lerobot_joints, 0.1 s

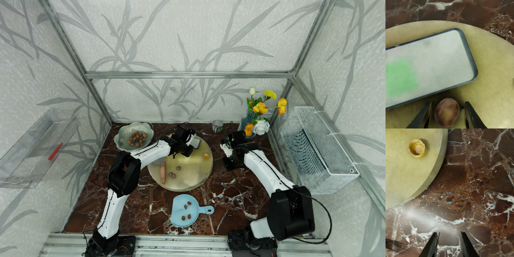R joints 9 83 62 -51 -4 -10, 305 -242 135, 30 12 -95, 35 -94 -1, 31. L joints -36 130 103 -27 -1 0, 455 -40 68, 45 -34 -83, -60 -80 0, 40. Camera -112 -62 888, 67 -1 -75, -3 -100 -2
{"right_j1.pos": 9.4, "right_j2.pos": 82.6, "right_j3.pos": 62.4, "right_j4.pos": -51.4, "right_j5.pos": -3.6, "right_j6.pos": -10.3, "right_grip.pos": 32, "left_j1.pos": -36.3, "left_j2.pos": 130.4, "left_j3.pos": 102.5, "left_j4.pos": -27.2, "left_j5.pos": -1.3, "left_j6.pos": -0.5, "left_grip.pos": 42}

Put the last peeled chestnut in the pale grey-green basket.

{"right_j1.pos": 9.4, "right_j2.pos": 82.6, "right_j3.pos": 62.4, "right_j4.pos": -51.4, "right_j5.pos": -3.6, "right_j6.pos": -10.3, "right_grip.pos": 31, "left_j1.pos": -36.2, "left_j2.pos": 130.3, "left_j3.pos": 102.1, "left_j4.pos": -26.9, "left_j5.pos": -1.2, "left_j6.pos": -0.4, "left_grip.pos": 41}
